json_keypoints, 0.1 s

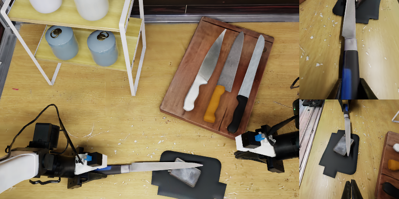R 206 -197 125, -1 76 -65, 100 1 0, 0. L 185 168 16, 6 -78 -63, -100 -8 1, 26. Camera -3 -5 855, 44 5 -90, 3 -100 -4
{"right": {"points": [206.6, -287.7, 203.6, 195.7, -196.8, 125.4, 215.7, -196.6, 125.4]}, "left": {"points": [177.7, 260.8, 91.3, 161.9, 165.9, 16.0, 207.6, 169.6, 15.8]}}

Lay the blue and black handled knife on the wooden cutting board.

{"right": {"points": [206.5, -287.7, 203.6, 195.6, -196.8, 125.4, 215.6, -196.6, 125.4]}, "left": {"points": [182.0, 256.2, 126.0, 181.5, 162.4, 50.6, 201.4, 164.5, 50.4]}}
